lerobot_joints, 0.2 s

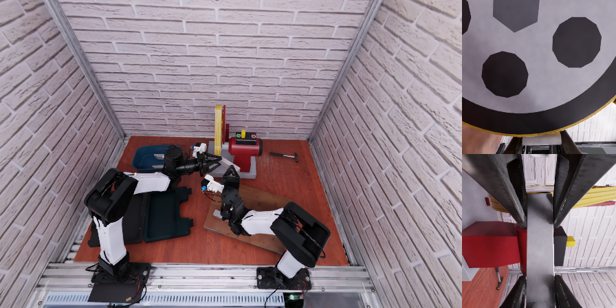R joints 50 91 34 59 53 -90, 349 -95 215, 100 -4 1, -1 -1 100, 27. L joints -27 112 62 50 48 -88, 394 -39 216, 26 -97 0, -2 0 100, 27. Camera -132 -80 887, 65 -1 -76, 2 -100 3
{"right_j1.pos": 50.5, "right_j2.pos": 90.8, "right_j3.pos": 33.6, "right_j4.pos": 59.3, "right_j5.pos": 52.9, "right_j6.pos": -90.5, "right_grip.pos": 30, "left_j1.pos": -27.0, "left_j2.pos": 111.8, "left_j3.pos": 61.7, "left_j4.pos": 49.8, "left_j5.pos": 48.0, "left_j6.pos": -87.9, "left_grip.pos": 30}

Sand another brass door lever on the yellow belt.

{"right_j1.pos": 50.7, "right_j2.pos": 91.8, "right_j3.pos": 34.7, "right_j4.pos": 59.3, "right_j5.pos": 53.6, "right_j6.pos": -90.6, "right_grip.pos": 0, "left_j1.pos": -26.5, "left_j2.pos": 111.9, "left_j3.pos": 62.1, "left_j4.pos": 49.6, "left_j5.pos": 48.5, "left_j6.pos": -87.8, "left_grip.pos": 18}
